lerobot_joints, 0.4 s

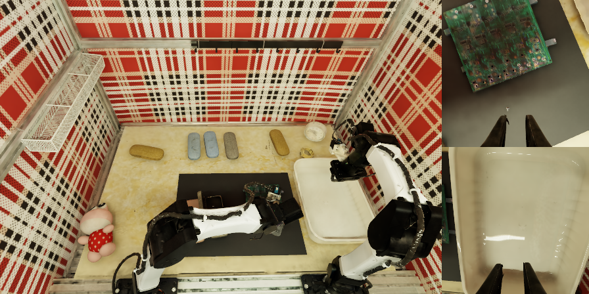R joints -12 92 86 -74 -3 -17, 314 -360 174, 16 2 -99, 9 -100 0, 19. L joints -71 113 87 -44 -20 -45, 197 -102 93, 41 -21 -89, -40 -91 3, 21. Camera -128 80 895, 64 -3 -77, -2 -100 1
{"right_j1.pos": -12.4, "right_j2.pos": 92.4, "right_j3.pos": 85.5, "right_j4.pos": -74.4, "right_j5.pos": -2.6, "right_j6.pos": -17.5, "right_grip.pos": 21, "left_j1.pos": -71.1, "left_j2.pos": 112.5, "left_j3.pos": 86.6, "left_j4.pos": -44.1, "left_j5.pos": -19.7, "left_j6.pos": -44.7, "left_grip.pos": 23}

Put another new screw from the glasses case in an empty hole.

{"right_j1.pos": -12.4, "right_j2.pos": 92.4, "right_j3.pos": 85.5, "right_j4.pos": -74.4, "right_j5.pos": -2.6, "right_j6.pos": -17.5, "right_grip.pos": 22, "left_j1.pos": -65.3, "left_j2.pos": 127.4, "left_j3.pos": 110.1, "left_j4.pos": -71.8, "left_j5.pos": -2.5, "left_j6.pos": -42.2, "left_grip.pos": 24}
